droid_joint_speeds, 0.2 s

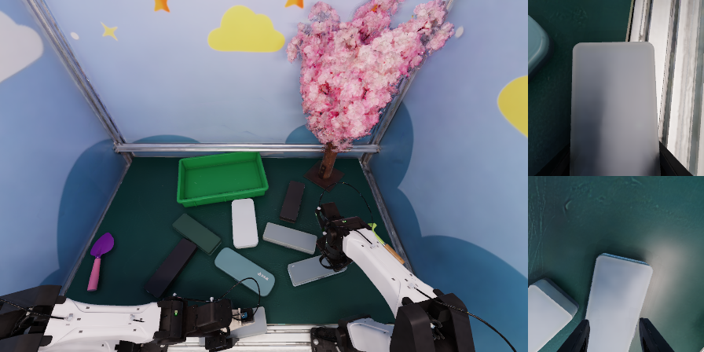R joints 14 75 49 -59 13 73, 220 -294 76, 12 -20 -97, -88 -47 -1, 46. L joints -81 77 28 -10 0 0, 43 18 18, 8 -51 -86, -99 -15 0, 68. Camera -58 -57 808, 65 -2 -76, -1 -100 1

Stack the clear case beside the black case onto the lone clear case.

[-0.65, -0.08, 0.06, 0.12, -0.24, -1.35, 0.52, 0.06, -0.24, 0.26, -0.52, 0.03, 0.00, 0.46]
